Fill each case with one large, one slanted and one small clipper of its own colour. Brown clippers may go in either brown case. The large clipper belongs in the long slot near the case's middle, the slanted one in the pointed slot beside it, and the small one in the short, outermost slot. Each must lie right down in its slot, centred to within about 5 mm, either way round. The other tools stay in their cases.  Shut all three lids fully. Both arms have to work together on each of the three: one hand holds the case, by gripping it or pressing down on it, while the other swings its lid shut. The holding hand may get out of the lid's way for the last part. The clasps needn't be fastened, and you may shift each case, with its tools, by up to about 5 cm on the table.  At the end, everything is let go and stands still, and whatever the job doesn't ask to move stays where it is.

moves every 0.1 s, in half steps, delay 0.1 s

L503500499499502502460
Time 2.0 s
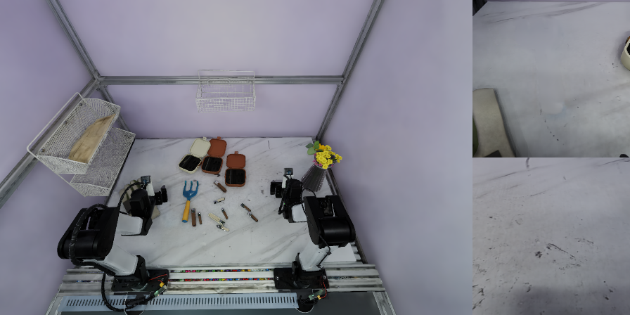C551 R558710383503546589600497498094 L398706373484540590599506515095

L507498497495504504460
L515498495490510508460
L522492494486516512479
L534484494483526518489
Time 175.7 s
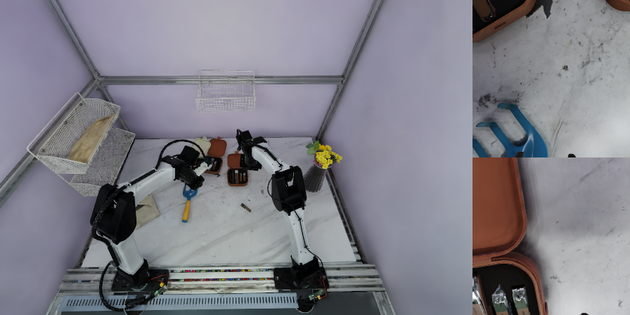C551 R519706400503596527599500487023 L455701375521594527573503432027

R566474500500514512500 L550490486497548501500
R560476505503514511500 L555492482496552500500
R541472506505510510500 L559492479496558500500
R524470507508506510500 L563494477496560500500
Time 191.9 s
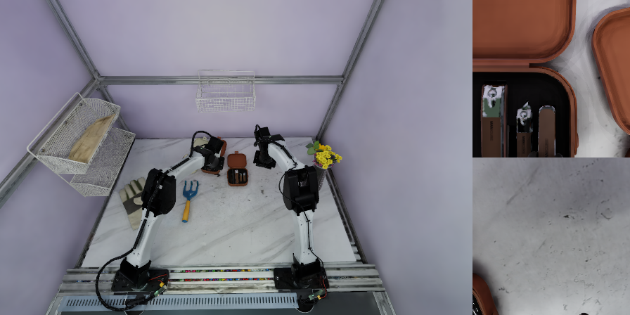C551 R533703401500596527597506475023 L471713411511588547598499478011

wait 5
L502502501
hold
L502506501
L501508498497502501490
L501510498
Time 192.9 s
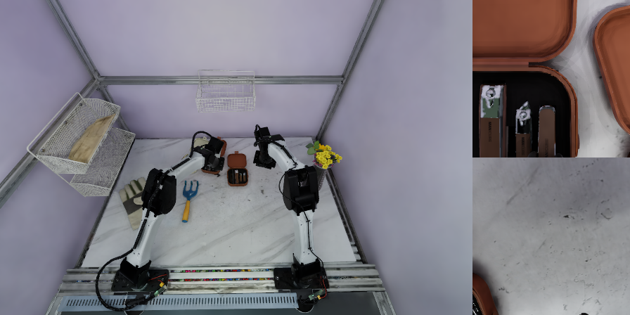C551 R533703401500596527597506475023 L471714411511588546598499478011

L501510498
L501506498
L501506498
L501504498
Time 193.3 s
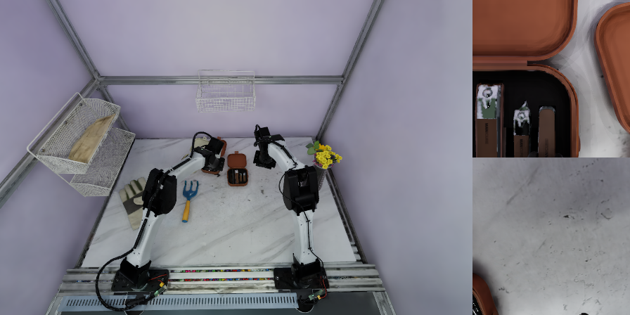C551 R533703401500596527597506475023 L471715411511588546598499478011

hold
hold
hold
R502500501500500500477 L500500500500500500514
R502500501500500500477 L500500500500500500506
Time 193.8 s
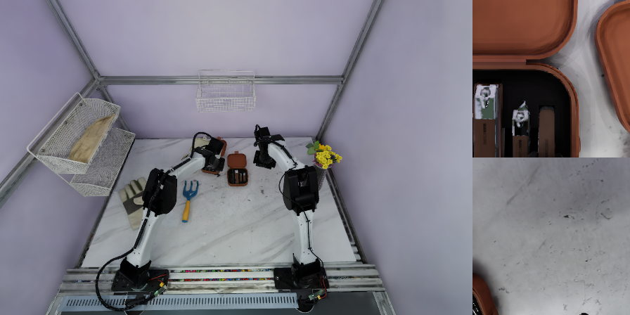C551 R533703401500596527597506475015 L472715411511588545598499478011

R500500500500500500492
hold
hold
hold
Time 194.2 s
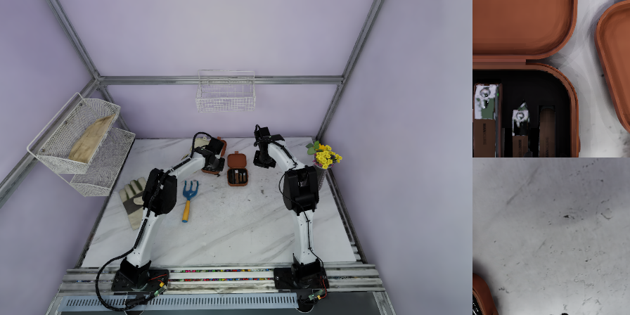C551 R533703401500596527597506475000 L472715411511588545598499478017

hold
R490498501 L500498500
R478496501503500502500
R452492502508500507500 L500490500
R431490498511500509500 L500482500
R415486502515502514500 L498470499
R408484501519502516500 L496458500
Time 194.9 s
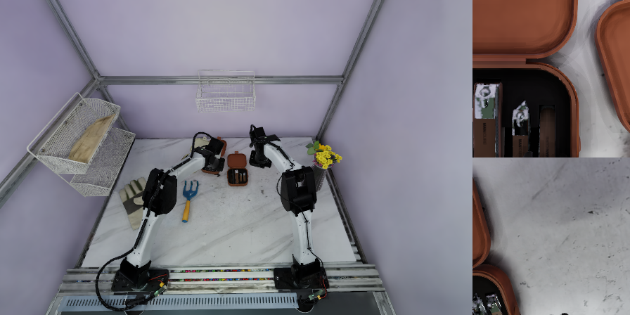C551 R525702401498596530597509478000 L471715411511589545598499478017

R414480504518504517500 L496446502500502500500
R414476507518506520500 L486434503
R412470510522506522500 L477426503498506499500
R407470512521506524500 L467426501496506500500
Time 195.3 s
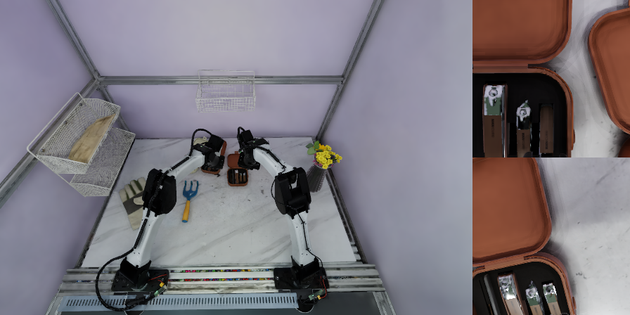C551 R511702400492593535597516479000 L472710411511589545597499477017

R429474509516504519500 L469436498497506501500
R429476509515506521500 L462432498497508498500
R426480511516506524500 L453434493495512497500
R411482512517506526500 L445418495496514495500
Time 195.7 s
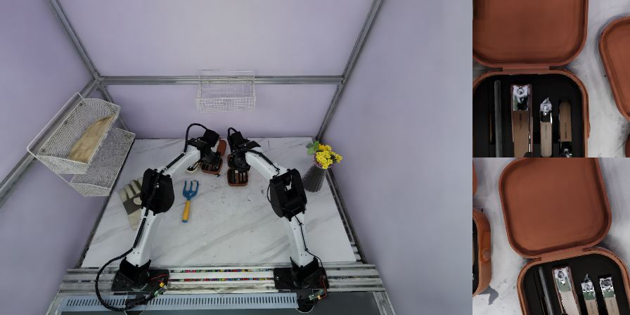C551 R499700400486590541595524480000 L467706412512590541597498475017

R427488510513504522500 L454418498500512496500
R421494507512502523500 L448414497501514494500
R419498510511504525500 L443414494502518492500
R408502513511504525500 L431408494502522489500
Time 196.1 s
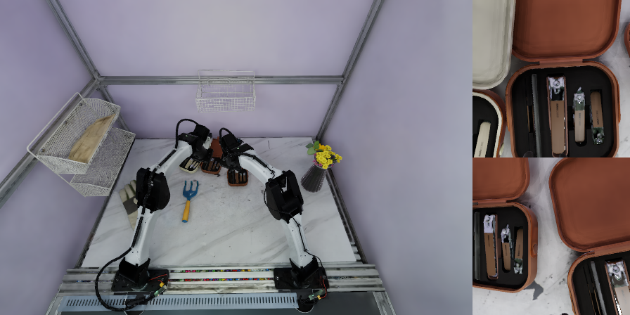C551 R488698400479585547592534481000 L458703413515592536596496471017

R424502510508502521500 L444410497505518491500
R418498512509502524500 L440416499509518489500
R415492514510504527500 L439426494507520488500
R403490519512504531500 L431434491507524485500
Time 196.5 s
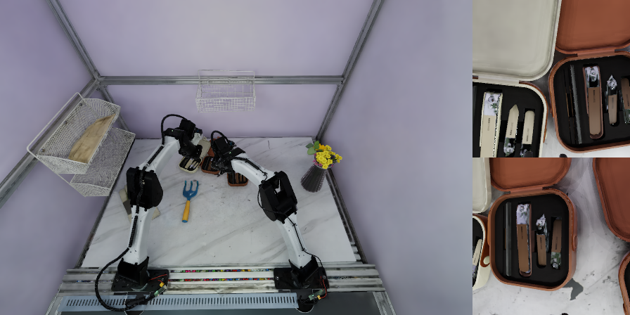C551 R477700400472582549589541482000 L446698415520592534594492466017

R420492513510502527500 L449442488504520489500
R418496509508502526500 L446452489506518490500
R416496512509504528500 L454456487507520488500
R409494515509504531500 L457456486508520486500
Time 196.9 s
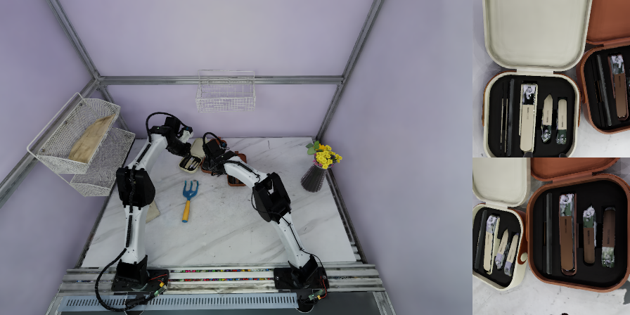C551 R465700400465578552585550483000 L435696415526591532591488461017

R424496510508502526500 L472452488509518489500
R432496508506502525500 L472450492511514490500
R441492513506502522500 L482452491510512492500
R444490515506502522500 L487454490510512492500
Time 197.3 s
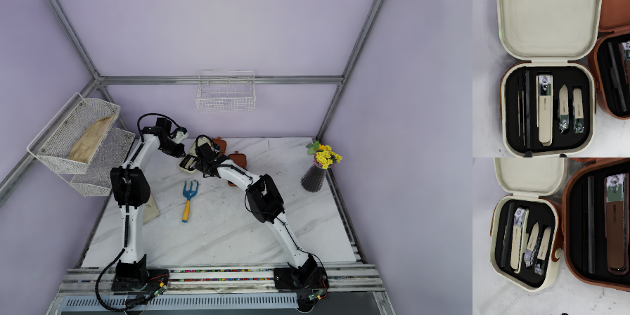C551 R455702400459573554580557483000 L429697415532590531588484455017

R449492511505502519500 L487456490510510492500
R455496506504500516500 L488458488509508493500
R466494506503500514500 L493454491509506493500
R470494508503500514500 L499448495510504495500
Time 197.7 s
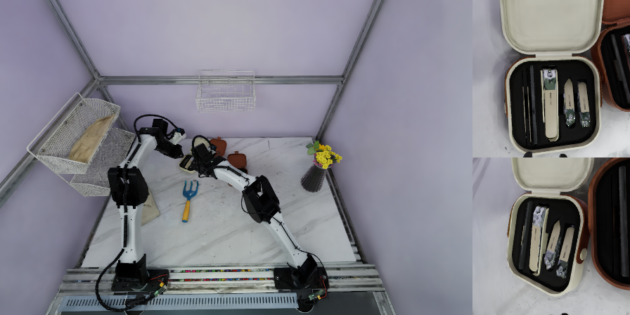C551 R449702401456570556576562483000 L427698415535589529586482453017

R472494509503500514500 L502446497512504496500
R469494509503500514500 L500446496512504496500
R466496506503498514500 L500448496512504496500
R465498504503498514500 L498448496512504496500
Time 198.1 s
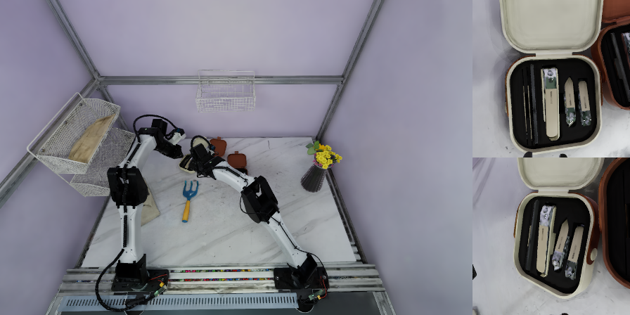C551 R447702402454569556575564482000 L426698415535589529586482452017

R470496503504498512500 L498448496512502496500
R476494504504498509500 L499448497509502496500
R481492505504498509500 L499448497509502496500
R484492507504498509500 L501446498509502496500
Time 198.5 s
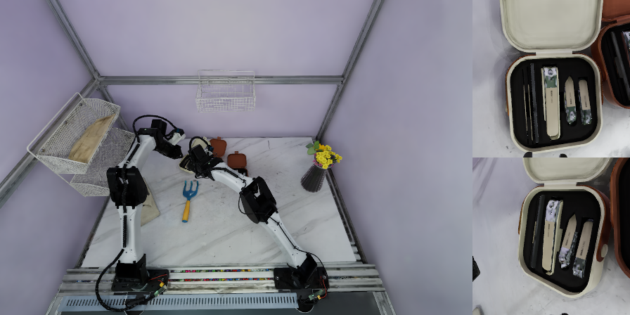C551 R445702401453568556573566482000 L426698414536589529586482452017

R487494506502498508500 L501448498509502496500
R487494506502498508500 L500456500508502498500
R488498504503498507500 L500474500
R492498505
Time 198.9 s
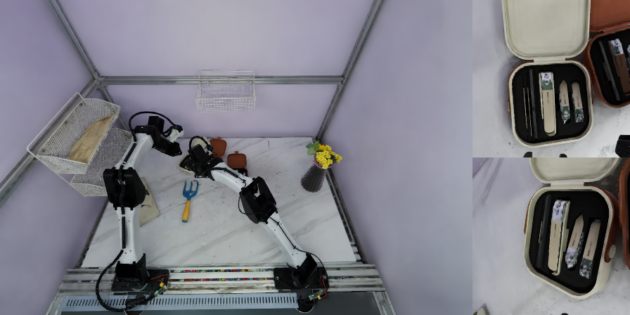C551 R444702402451566557572567483000 L426691415537586534585483450017

R496498502 L499514497
L499516497
R501504498 L500514500
R504506498 L500514500
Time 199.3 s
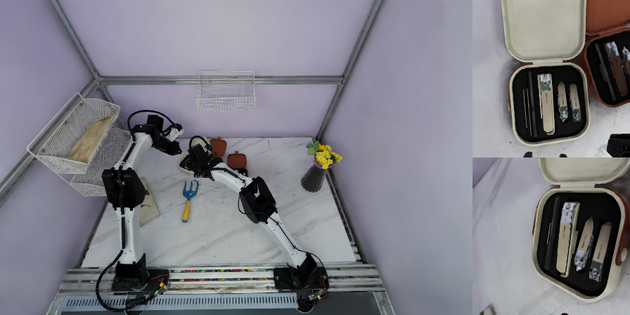C551 R443701402449564557571569485000 L426690414538586534585483449016

R504506498 L500514500
R504506498 L500514500
R504508498 L500514500
R504506498 L500514500
R503504499 L500512500
L500512500
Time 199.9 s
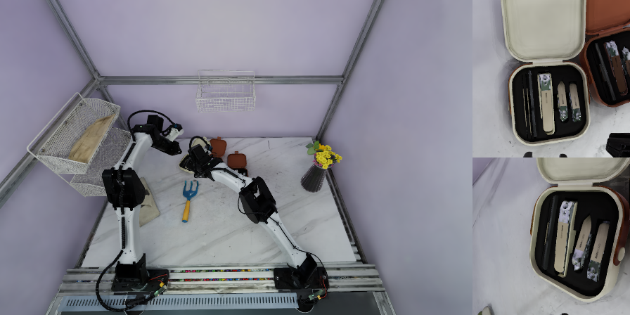C551 R443701402449565557571569484000 L426690414538586534585483449016

L500512500
L500512500
L500512500
L500510500
L499506502
hold
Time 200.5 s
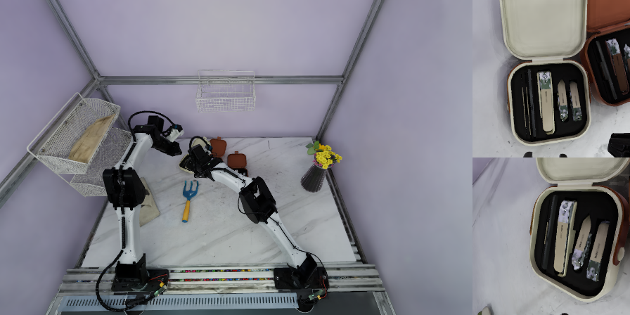C551 R443701402449565557571569484000 L426691414538587533585482450016

hold
hold
L499496502
R502504501 L500498507503496495540
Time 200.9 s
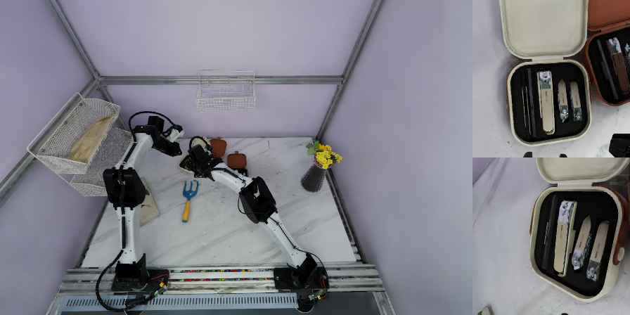C551 R443701402450565557571569484000 L426692414538587532585482450016

R501510503 L503498511505496491540
R498522508 L506502522506492483533
R496536511 L509498531509488473513
R493546515 L513496545512484461507
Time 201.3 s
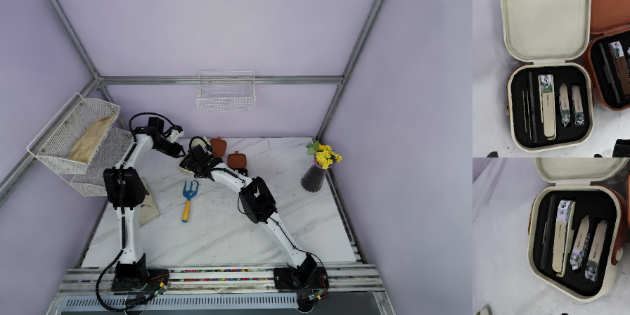C551 R443703402450566557571568484000 L426693416540585534585480451064

R491544518 L518500552513484452500
R489528519504500505500 L522496560514486445500
R487514518506500506500 L526496565516488442500
R490504517508500507500 L528498566514492441500
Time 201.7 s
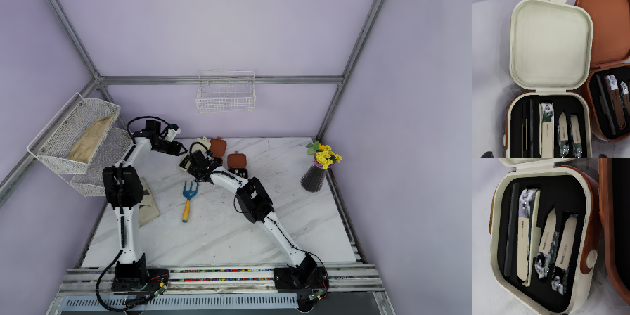C551 R443713402452569554573566482000 L427696422553574542583465457068

R492502514508500507500 L530496567513496440500
R497510510506500506500 L529492569513502440500
R501518505 L529484569513506440500
R503520502 L526472569515508444500
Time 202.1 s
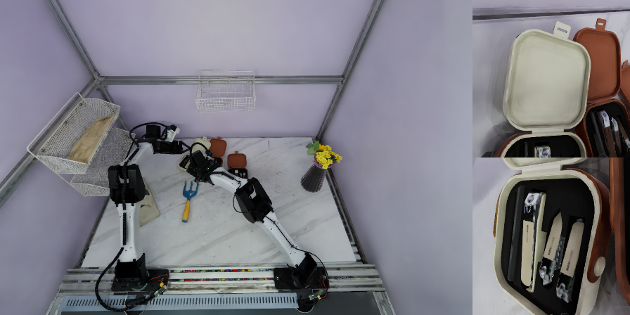C551 R441714403450566556571568484000 L431702431568557546573445460068

R507522500 L525464564516512446500
R509522496 L523474551513514454500
R510522495 L520486537510514464500
R511522493496500495500 L514488520507510476500
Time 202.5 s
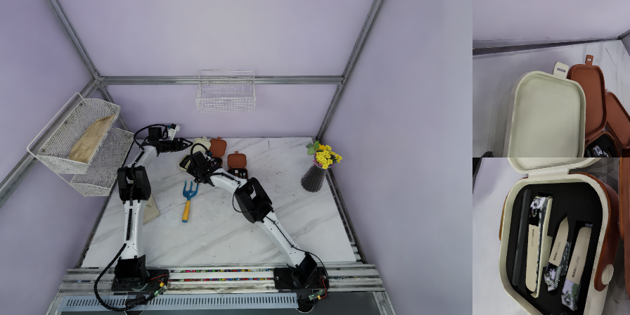C551 R441714404448563558570570486000 L434705441581538546557431455068

R511522493496500495500 L513492510505508484500
R512522491494500494500 L510490506506506490500
R512520491492500493500 L508490510510504492500
R513520489492500493500 L508496510509504493500
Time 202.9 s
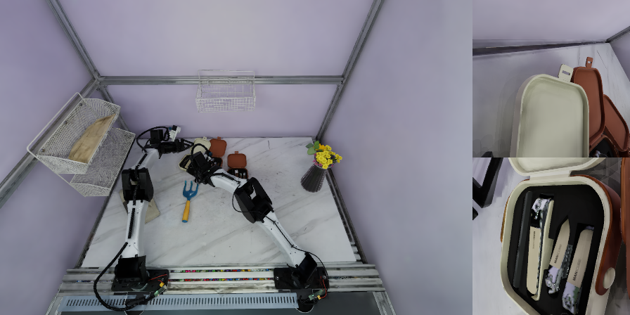C551 R441714405448562559569571486000 L435708443584532543551427454068

R513520489492500493500 L509498508508504495500
R513520489492500493500 L511502504505504496500
R511518490492500493500 L513500505505504496500
R510516492494500494500 L513490505507504497500
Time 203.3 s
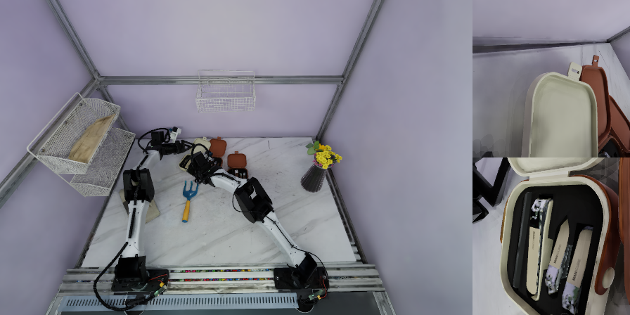C551 R441714405448562559569571486000 L435711443585531543551427454068

R509516493494500494500 L511492504507504497500
R509516493496500495500 L512496503
R506516494496500495500 L511496502
R506516494496500495500 L511496502
